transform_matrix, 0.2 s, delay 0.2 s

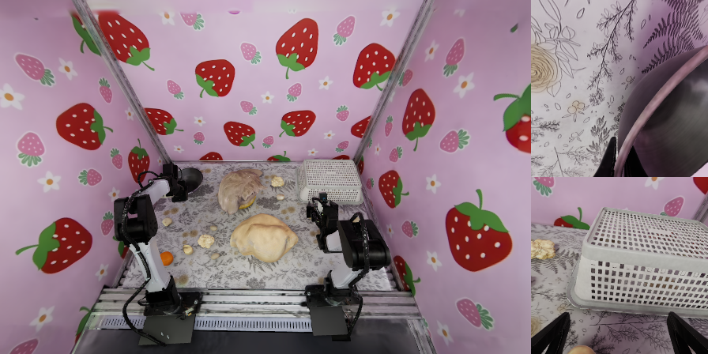R 369 -325 89, 95 -9 -31, -6 -99 13, 93. L 483 351 54, 41 3 -91, 91 9 41, 7. Camera -133 -60 899, 64 -1 -77, -4 -100 -2
right matrix: 0.319 -0.056 0.946 0.369 0.106 -0.990 -0.094 -0.325 0.942 0.130 -0.309 0.089; gripper: 0.093
left matrix: -0.091 0.907 0.411 0.483 0.996 0.086 0.032 0.351 -0.007 0.412 -0.911 0.054; gripper: 0.007

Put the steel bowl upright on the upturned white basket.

right matrix: 0.307 -0.058 0.950 0.370 0.106 -0.990 -0.094 -0.325 0.946 0.130 -0.298 0.092
left matrix: -0.091 0.888 0.451 0.481 0.996 0.083 0.038 0.349 -0.003 0.452 -0.892 0.090; gripper: 0.000
